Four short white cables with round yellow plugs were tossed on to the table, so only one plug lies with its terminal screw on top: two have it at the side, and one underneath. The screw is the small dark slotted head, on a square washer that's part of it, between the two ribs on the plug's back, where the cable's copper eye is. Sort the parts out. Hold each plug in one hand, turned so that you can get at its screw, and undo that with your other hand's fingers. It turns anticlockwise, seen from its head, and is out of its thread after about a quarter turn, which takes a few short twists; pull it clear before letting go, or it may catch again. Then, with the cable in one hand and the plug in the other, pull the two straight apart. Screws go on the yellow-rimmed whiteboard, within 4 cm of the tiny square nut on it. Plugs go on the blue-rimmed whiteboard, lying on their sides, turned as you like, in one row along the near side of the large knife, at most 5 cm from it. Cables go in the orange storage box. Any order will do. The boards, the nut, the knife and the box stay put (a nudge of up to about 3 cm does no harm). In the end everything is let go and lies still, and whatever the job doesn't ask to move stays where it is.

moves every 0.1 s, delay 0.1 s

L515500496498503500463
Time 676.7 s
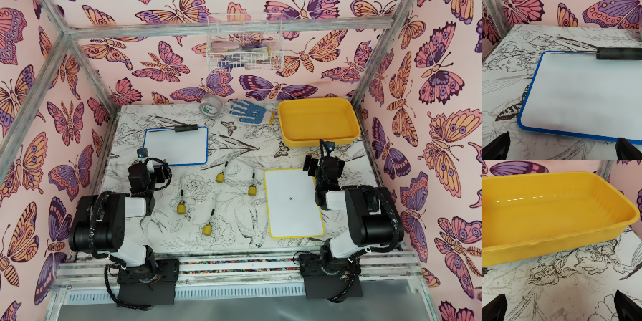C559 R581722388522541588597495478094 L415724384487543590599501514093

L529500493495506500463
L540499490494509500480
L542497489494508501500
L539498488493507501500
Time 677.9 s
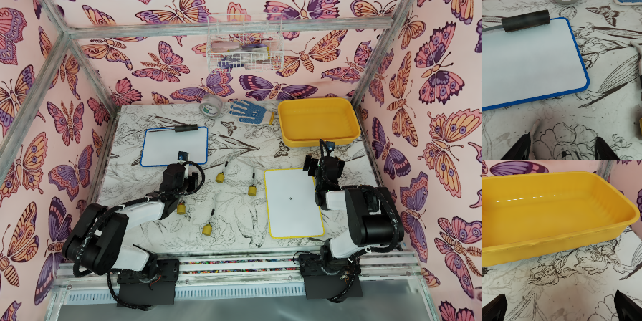C559 R581722388522541588597495478094 L455726374514561578598503480057

L537497492493505500500
L535501493493505501500
L523502495494503501500
L519503495495502501500
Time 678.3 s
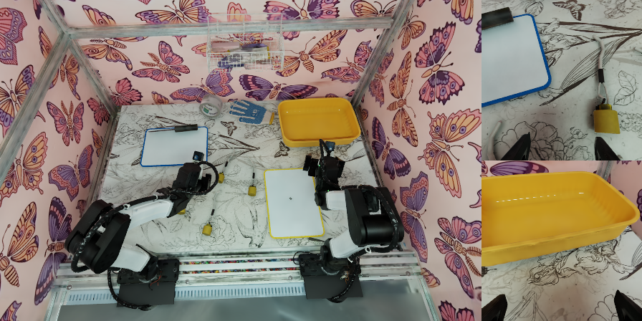C559 R581722388522541588597495478094 L467726371520566573596502471057

L517502496496501501500
L519500497497502500500
L517499499498501500500
L513498500499500500500
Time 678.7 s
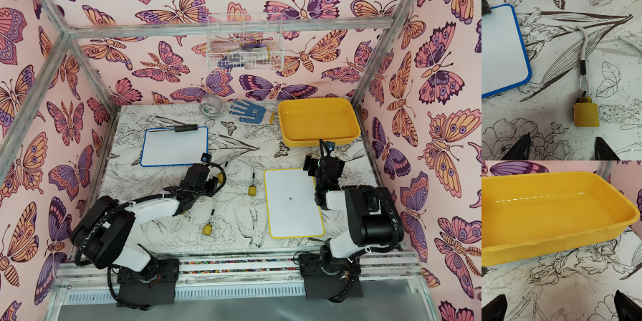C559 R581722388522541588597495478094 L472727369522569569595501468057

L512498501499500500500
L511497501499500500500
L510497502499500500500
L510497502
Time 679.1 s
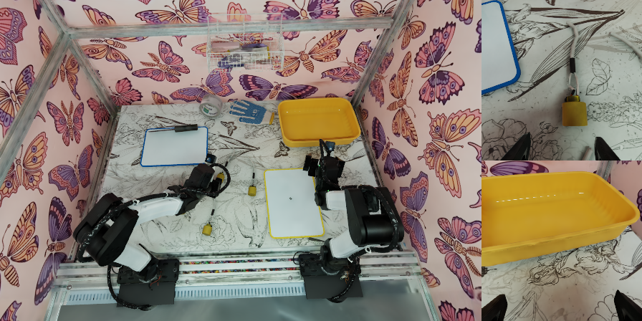C559 R581722388522541588597495478094 L475728368524570567594501466057

L509497502499500500500
L507497502
L504496502
L503496502
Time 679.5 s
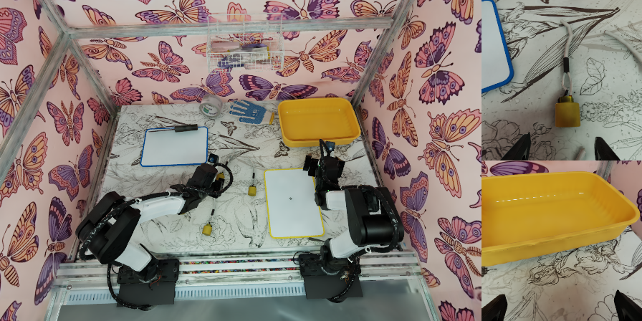C559 R581722388522541588597495478094 L477728368524571566594501465057

L503496503
L503496503
L504496503
L503496503
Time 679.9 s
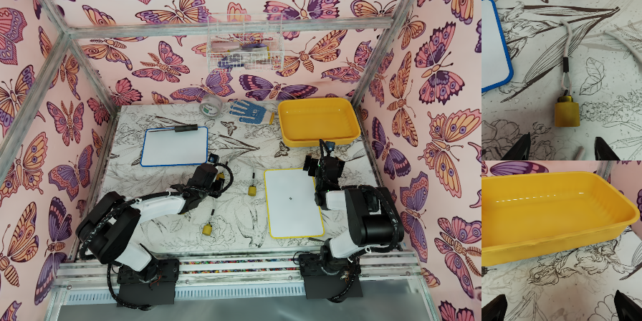C559 R581722388522541588597495478094 L477728368524571566594500465057

L501498502
hold
hold
hold
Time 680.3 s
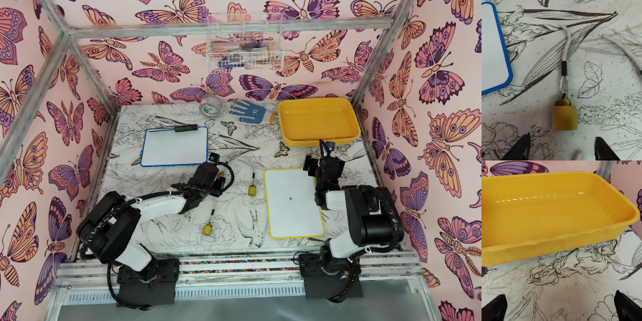C559 R581722388522541588597495478094 L478727368524571566594500466057

hold
hold
L503509504501499500500
L505518507500497500500
L506516507501497499500
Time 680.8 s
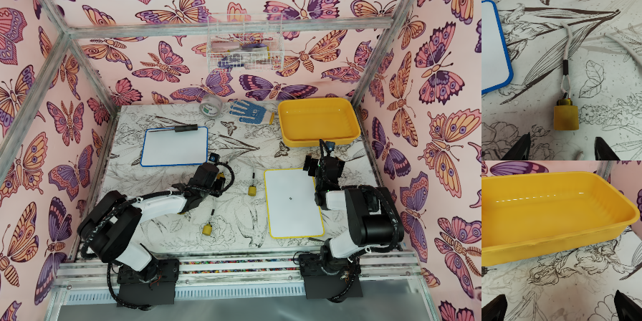C559 R581722388522541588597495478094 L478731369522572565594502467057

L507512509502498498500
L507505511504498496500
L507505512504498497500
L506503509504499497500
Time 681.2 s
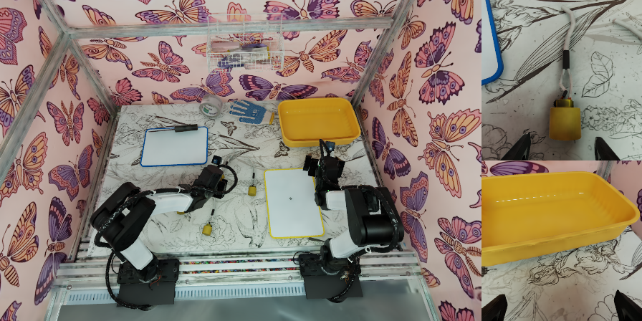C559 R581722388522541588597495478094 L479737370520573565595502469057

L505501509504499497500
L504500508504499497500
L504503508503500498500
L503505507
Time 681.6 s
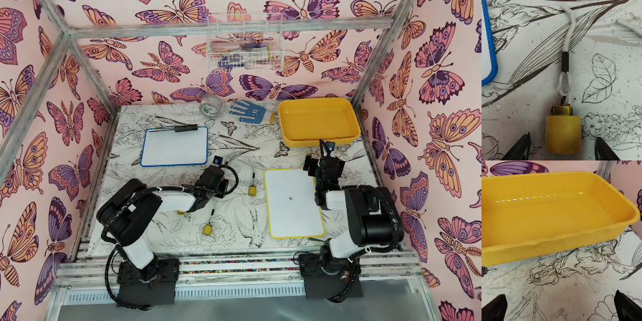C559 R581722388522541588597495478094 L480739371520572566595502469057

L503505507
L503502507502500498500
L502499506503500498500
L502496506503500498500
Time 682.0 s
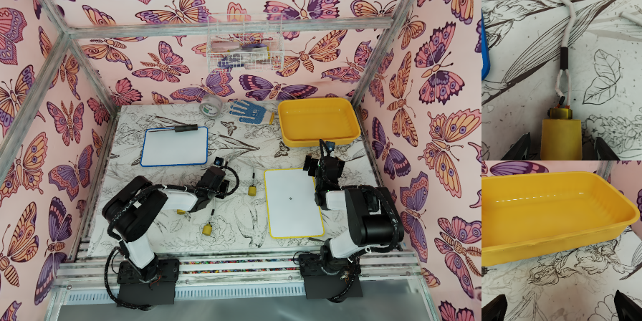C559 R581722388522541588597495478094 L480741372520573566595502469057

L502496504502500498500
L501497503
L501497503
L501497503
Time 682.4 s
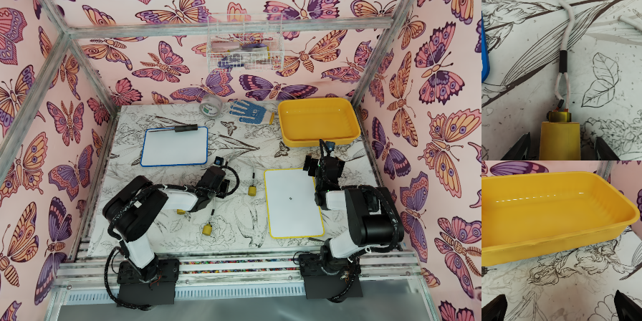C559 R581722388522541588597495478094 L480741372520572567595501469057

L501498502
L501499502
L500499501501500499460
L500500501500500500460
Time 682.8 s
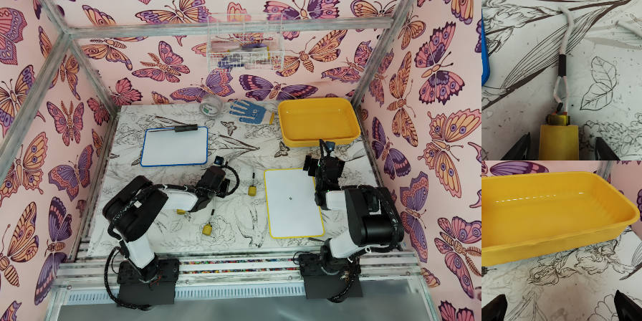C559 R581722388522541588597495478093 L481740373521571567595501469038

L499501500500500500462
L499501499500500500470
L499501499500500500470
L499501499500500500470
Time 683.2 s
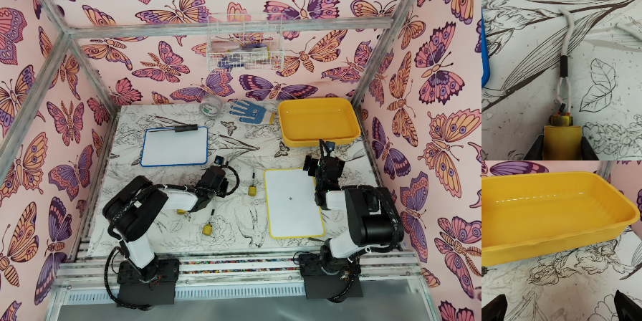C559 R581722388522541588597495478093 L481740373522570568595500469030

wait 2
L499502499
L499502499
L499502499
L499502498
L499502498
L499502498
hold
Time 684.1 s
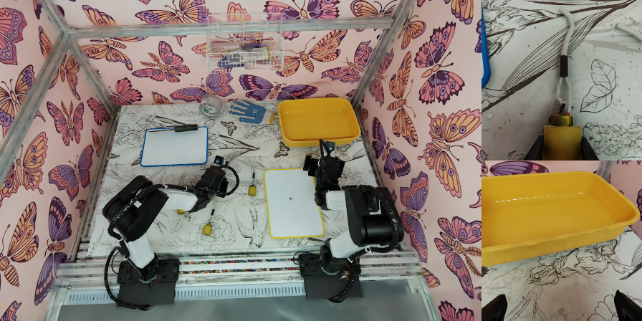C559 R581722388522541588597495478093 L481740373521570568595500470030

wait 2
L500486499500501501490
L501470499500501502490
L501470499
L505461499503502505490
L508460498506503509490
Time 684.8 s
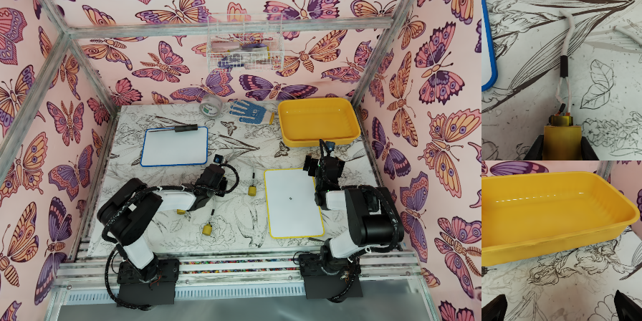C559 R581722388522541588597495478093 L480735373521571567595501469030

L509464494508504516490
L512465493511505519490
R488496495495504504460 L510470493512505522490
R476493489489507509460 L507473493513504524490
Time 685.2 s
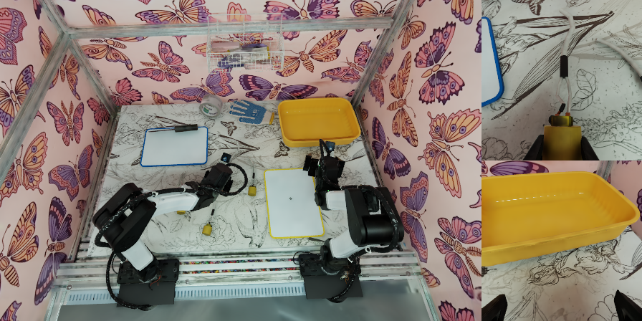C559 R581722387523543587597495477075 L485728370515569571591518463030

R467487486486511513460 L507476494515504525490
R469483485484515514460 L508479495515504525490
R474492478479518514469 L508484495515504526490
R476501472475519513488 L508488496515504526490
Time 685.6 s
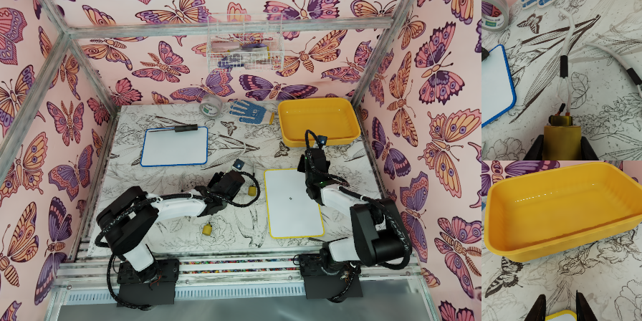C559 R567715386520554581596506472015 L489724367506562578582542460030

R477502468475519513500 L508488495515504526490
R477500468476520512500 L509487496516504525490
R477501467475519512500 L512484497517504524490
R477500467475519511500 L514482497517504523490
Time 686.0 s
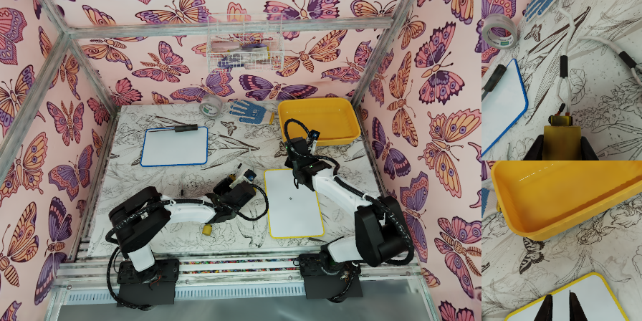C559 R555712381520572566590514458015 L492726364498554584564566460030

R476498467475519512500 L515481496517504523490
R474497467476518512500 L515480496517504522490
R472496466476517513500 L515478495517504522490
R471495465475516513500 L515477495517504522490
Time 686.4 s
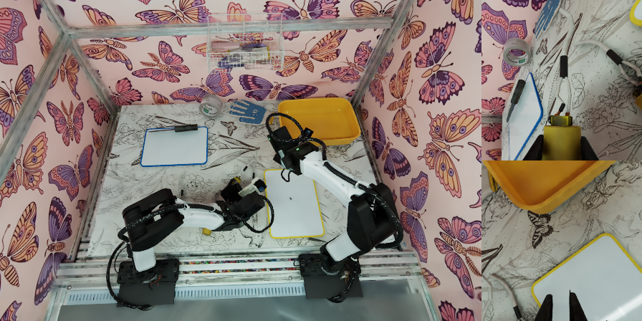C559 R545709376517586548581516443015 L496725361494542591543583465030

R470493465475516513500 L516476494517504522490
R469493466475516513500 L517476494517504522490
R469492465475515512500 L516476493517504523490
R468492465475515512500 L515477492517504523490
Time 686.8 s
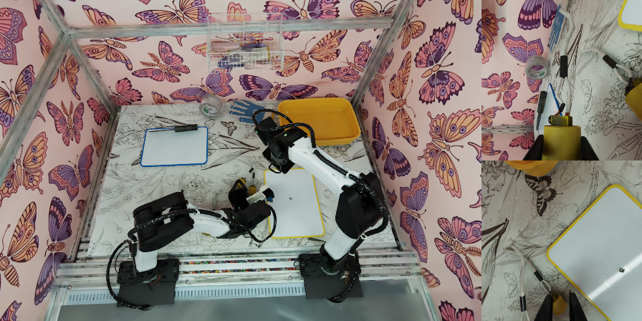C559 R533705371508595530570516430015 L501721359494528596520594474030

R468491465475515512500 L514479490516503523490
R470491466476514512500 L512482490515503522490
R480494470480511508500 L509483492512501516490
R483498472482510506500 L509483492511502514490
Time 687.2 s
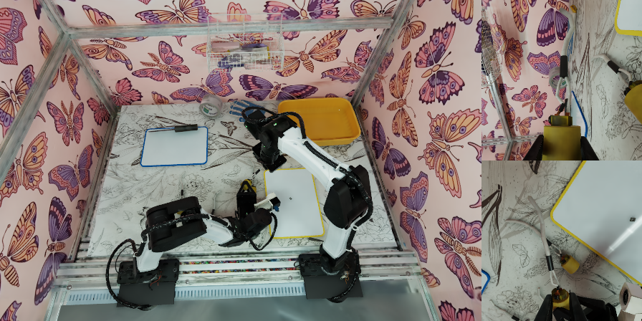C559 R523702366497599514560513421015 L505720357496515599498599485030

R484501475484508505500 L509483492511502513490
R485502479486507504500 L510485491510502512490
R489506483489505503500 L506488493507501508490
R493507486491504501500 L503487495504500503490
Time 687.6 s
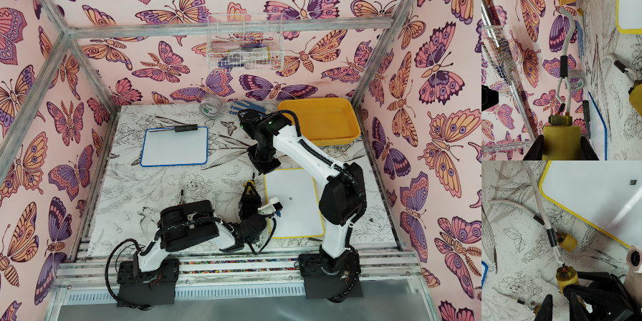C559 R517703361490599502552507415015 L508718356498505600481598495030

R496509488493503500500 L502488496
R497512489494502499500 L501492497
R498514490494501499500 L502493497
R498513490494501498500 L502494496
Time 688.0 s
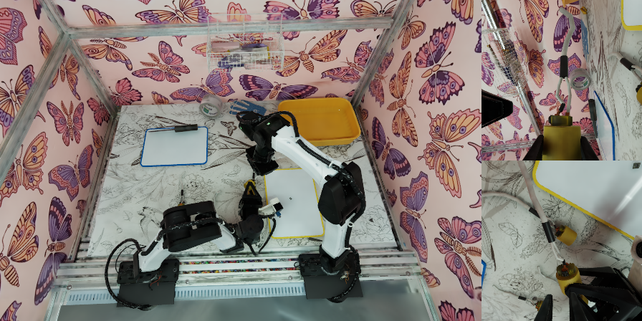C559 R515705360488599499550506414015 L508716356497503600480598496030

R498513491495501498500 L502494497
R499511492495501498500 L502495498
R501509492495500498500 L501495499
R502506493496500498500 L501496500
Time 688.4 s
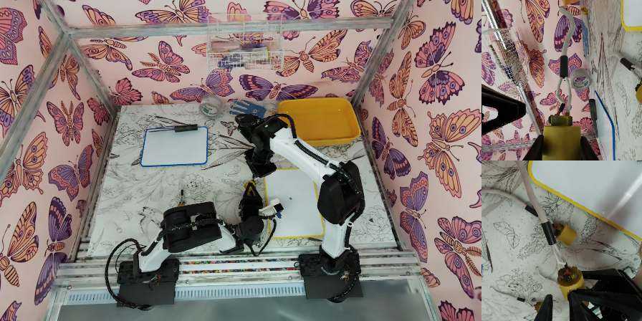C559 R514707360487599498550505413015 L508716355497503600480598497030

R503505492496500497500 L501496500
R504505492496500497500 L501496500
R504505492496500497500 L501496500
R504505492496500497500 L501496500
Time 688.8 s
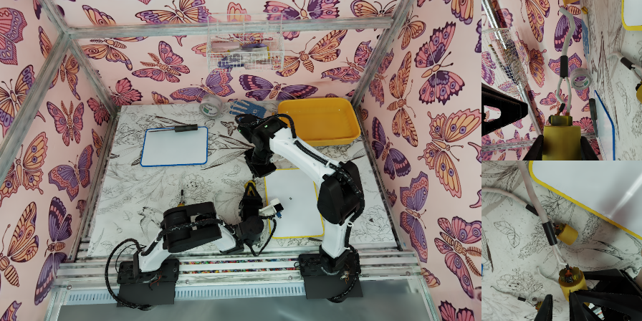C559 R514707360487599498550505413015 L508716355497503600480598497030

R503504492496500497500 L501497500
R502502494497500498500
R502501496
hold
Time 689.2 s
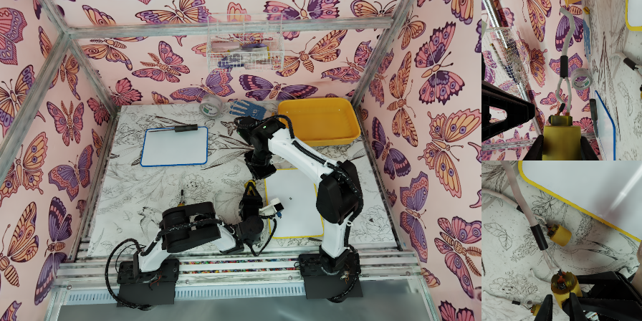C559 R515708358489599495550501413015 L508715355497503600481598497030

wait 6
R499503502498500498500
R498506502496500496500
R498508503494500494500
R497506504496500495500
